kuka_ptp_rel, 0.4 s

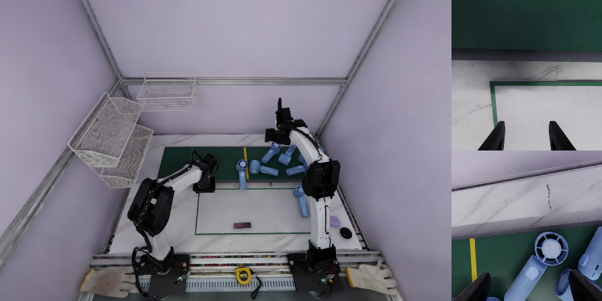R joints 9 131 128 -57 2 16, 555 -210 156, 49 5 -87, -9 -99 -11, 81. L joints -27 102 68 -48 -1 -29, 312 147 54, 14 -5 -99, 1 -100 5, 40. Camera -118 64 894, 63 -1 -78, -1 -100 1

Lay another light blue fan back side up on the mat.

R: PTP_REL {A1 0.06, A2 0.17, A3 0.41, A4 -0.48, A5 0.28, A6 -0.11}
R: GRIP(82.2)
L: PTP_REL {A1 -0.04, A2 0.11, A3 0.25, A4 -0.14, A5 0.11, A6 -0.39}
L: GRIP(39.0)
